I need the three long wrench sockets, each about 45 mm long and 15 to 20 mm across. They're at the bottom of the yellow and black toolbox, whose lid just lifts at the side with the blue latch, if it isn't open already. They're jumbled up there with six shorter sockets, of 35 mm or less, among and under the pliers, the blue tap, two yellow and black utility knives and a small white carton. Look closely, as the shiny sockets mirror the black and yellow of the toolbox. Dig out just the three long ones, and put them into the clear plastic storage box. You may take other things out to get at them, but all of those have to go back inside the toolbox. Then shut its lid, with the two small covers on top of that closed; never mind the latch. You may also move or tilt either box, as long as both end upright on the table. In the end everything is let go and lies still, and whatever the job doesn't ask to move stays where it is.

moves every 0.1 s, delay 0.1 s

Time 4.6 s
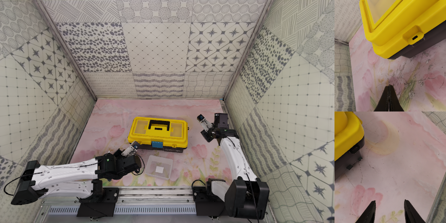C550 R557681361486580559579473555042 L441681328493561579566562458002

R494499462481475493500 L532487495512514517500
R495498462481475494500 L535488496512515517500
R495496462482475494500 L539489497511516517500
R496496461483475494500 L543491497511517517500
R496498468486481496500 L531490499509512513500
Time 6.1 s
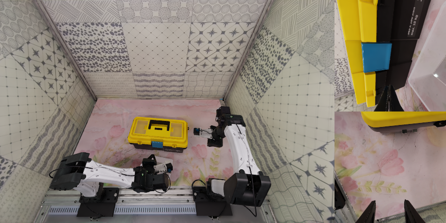C550 R556675341483597515524489597042 L478688324509546589502589454002

R499497481491493499500 L511500511505502505500
R498497481492493499500 L508502510505501505500
R499497482492494499500 L506502509505501505500
R499496483492494499500 L505503508504501505500
R499496484492495499500 L504504508504501505500
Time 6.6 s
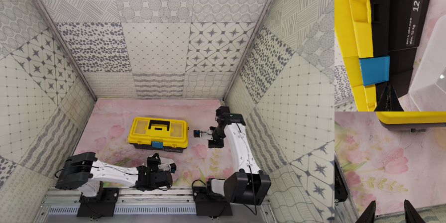C550 R556675338484598510516493598042 L483690326512544589496590457002

R498496484492496500500 L502504507504500505500
R498497485493497500500 L499504506503499504500
R498497485493497500500 L497502505503499503500
R498498486494498500500 L496501504503498503500
R498498487494498500500 L496501504503498502500
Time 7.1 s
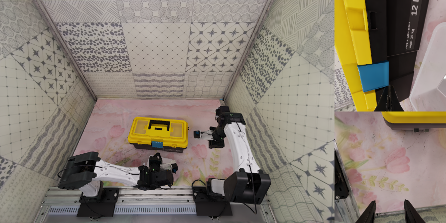C550 R556675337484598508514494599042 L485691327512543589494590458002

R498498487494498500500 L495501504502498502500
R498498487494498501500 L496500504502498502500
R498498489495499501500 L496500503
R499499491496499501500 L498500501
R499499494
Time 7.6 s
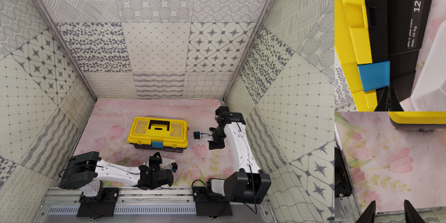C550 R556674335484599505512497599042 L484691328510541590493591459002

R499500497
hold
hold
hold
hold
